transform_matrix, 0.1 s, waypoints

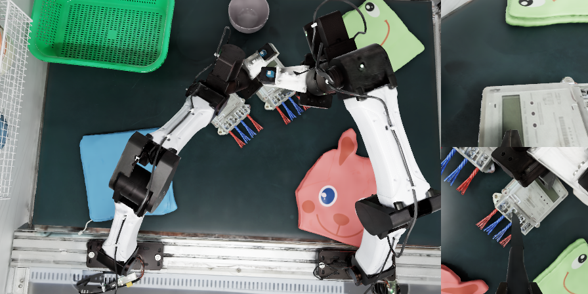R 419 -115 215, 20 12 -97, 98 -8 19, 18. L 511 -40 64, 48 -67 -57, -82 -58 -1, 0. Camera 175 59 940, 13 1 -99, 4 -100 0
right matrix: 0.051 0.979 0.199 0.419 0.990 -0.076 0.120 -0.115 0.132 0.191 -0.973 0.215; gripper: 0.018
left matrix: 0.322 -0.816 0.481 0.511 -0.471 -0.579 -0.666 -0.040 0.821 -0.012 -0.571 0.064; gripper: 0.000

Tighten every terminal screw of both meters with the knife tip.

right matrix: 0.051 0.979 0.195 0.422 0.990 -0.076 0.120 -0.112 0.132 0.187 -0.973 0.209; gripper: 0.000
left matrix: 0.353 -0.818 0.453 0.506 -0.490 -0.574 -0.656 -0.038 0.797 0.010 -0.604 0.054
